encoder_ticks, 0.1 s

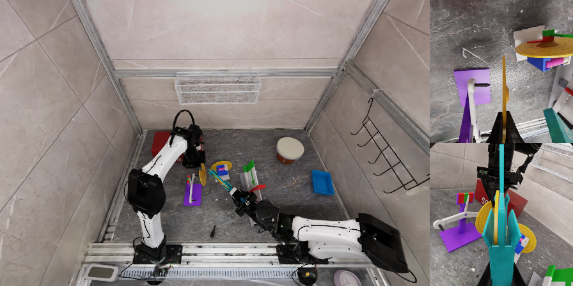R joints 68 66 21 34 27 -15, 204 -11 193, 75 63 -18, 65 -68 33, 17. L joints -20 109 100 -77 13 -22, 337 137 165, -1 -24 -97, 1 -97 24, 3. Camera -116 60 901, 64 0 -77, 0 -100 0
2820,2797,2287,2432,2355,1880,17,1817,3283,3191,1167,2192,1799,3

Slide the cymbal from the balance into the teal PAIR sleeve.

2908,2918,2278,2561,2569,1900,0,1819,3282,3189,1169,2191,1800,0
